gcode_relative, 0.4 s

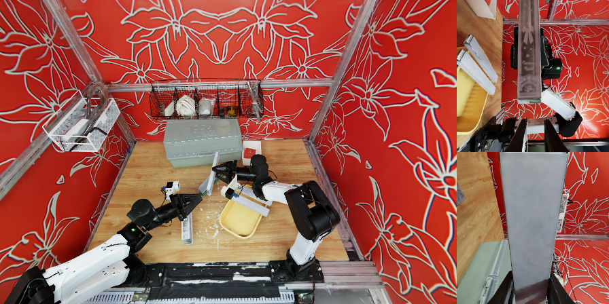R 327 -5 230, 17 99 0, 1 0 100, 32. L 202 56 239, 44 -90 0, 0 0 100, 16. Camera -134 -63 859, 67 0 -74, -3 -100 -3

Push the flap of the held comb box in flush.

T1 G91 G1 X-0.5 Y0.2 Z-0.3 A0.0 B0.0 C0.0 S25.2
T2 G91 G1 X0.0 Y0.0 Z-1.9 A0.3 B0.4 C-0.1 S14.9
